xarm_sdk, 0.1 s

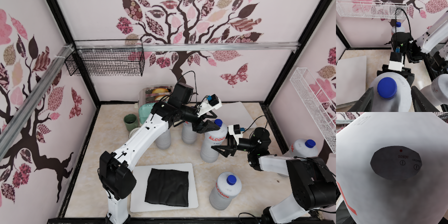R 312 -109 217, 21 98 -1, 98 -21 -3, 77. L 311 -88 350, -1 -91 -42, -100 0 2, 54. Camera -128 87 918, 66 1 -75, -1 -100 -2
right.set_servo_cartesian([312.4, -108.8, 217.4, -100.9, -88.2, -1.4])
right.set_gripper_position(690)
left.set_servo_cartesian([310.7, -88.1, 349.8, 177.8, -65.3, -88.0])
left.set_gripper_position(485)

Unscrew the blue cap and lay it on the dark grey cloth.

right.set_servo_cartesian([312.4, -108.8, 217.7, -100.0, -88.4, -2.3])
right.set_gripper_position(328)
left.set_servo_cartesian([318.3, -96.3, 346.7, 177.9, -64.9, -86.3])
left.set_gripper_position(480)
